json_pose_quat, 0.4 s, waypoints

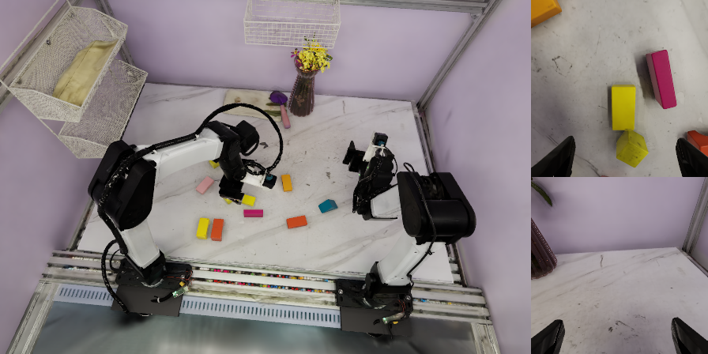R 427 -292 109, 98 -9 -18, -9 -100 -1, 91. L 255 83 76, -5 -20 -98, -98 21 1, 78. Camera -129 -6 832, 50 3 -87, 9 -100 2
{"right": {"position": [0.427, -0.292, 0.109], "rotation": [0.025, 0.767, -0.038, 0.640], "gripper": 0.091}, "left": {"position": [0.255, 0.083, 0.076], "rotation": [0.083, 0.626, -0.773, 0.060], "gripper": 0.078}}

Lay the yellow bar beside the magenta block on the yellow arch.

{"right": {"rotation": [0.024, 0.767, -0.038, 0.641]}, "left": {"position": [0.256, 0.072, 0.040], "rotation": [0.078, 0.630, -0.770, 0.063], "gripper": 0.043}}
